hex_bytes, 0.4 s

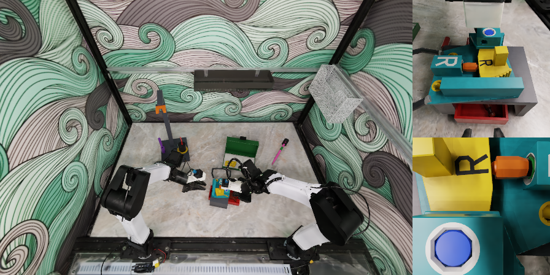R 133 840 346, -44 90 9, 17 -1 99, 0. L -17 804 371, 87 47 -15, -17 1 -99, 20. Camera 879, 0 77 64, 100 0 0

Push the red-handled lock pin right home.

7F87F68058028027FEFFF800800800800800800C9A
